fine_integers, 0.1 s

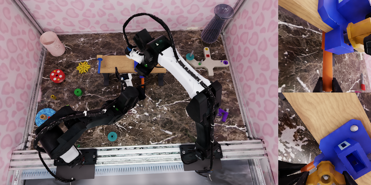R 388 -39 154, 15 19 -97, 81 -59 1, 51. L 326 -33 87, 71 -51 -49, -3 -71 70, 13. Camera 5 -2 879, 34 -1 -94, -4 -100 0
38848,-3869,15404,-26863,-13731,-3435,5108,32608,-3345,8661,22013,3391,9301,1336

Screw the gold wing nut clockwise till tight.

38782,-3788,15600,-26603,-13978,-3410,3720,32608,-3351,8642,22014,3387,9289,0
